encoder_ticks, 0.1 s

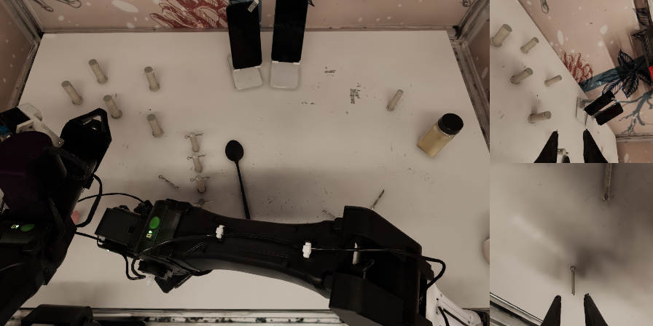R joints 74 134 109 -60 3 33, 131 146 35, 6 7 -100, 65 -76 -1, 23. L joints -2 57 22 19 1 -58, 343 288 192, 95 -5 -30, 23 -54 81, 24. Camera 9 30 700, 44 1 -90, 1 -100 -1
2893,3575,3293,1364,2077,2428,23,2024,2694,2293,2259,2061,1386,24

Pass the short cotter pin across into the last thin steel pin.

2895,3589,3262,1406,2081,2422,24,2023,2696,2293,2257,2059,1384,25
